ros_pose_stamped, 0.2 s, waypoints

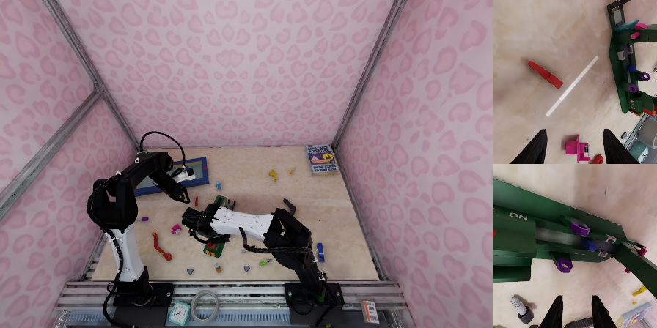R 219 22 82, 38 -12 -92, 92 10 37, 28. L 351 209 88, -21 -48 -85, -58 -65 50, 56. Camera -114 -80 884, 64 1 -77, 0 -100 -2
right_pose: {position: {x: 0.2193, y: 0.0218, z: 0.0822}, orientation: {x: 0.665, y: 0.719, z: 0.087, w: 0.184}}
right_gripper: {position: 0.0283}
left_pose: {position: {x: 0.3509, y: 0.2087, z: 0.0875}, orientation: {x: 0.907, y: -0.322, z: -0.017, w: 0.271}}
left_gripper: {position: 0.0556}

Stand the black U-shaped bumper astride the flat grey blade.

right_pose: {position: {x: 0.2023, y: 0.0175, z: 0.0814}, orientation: {x: 0.628, y: 0.757, z: 0.046, w: 0.176}}
right_gripper: {position: 0.0293}
left_pose: {position: {x: 0.3509, y: 0.2084, z: 0.0876}, orientation: {x: 0.906, y: -0.325, z: -0.017, w: 0.271}}
left_gripper: {position: 0.0554}
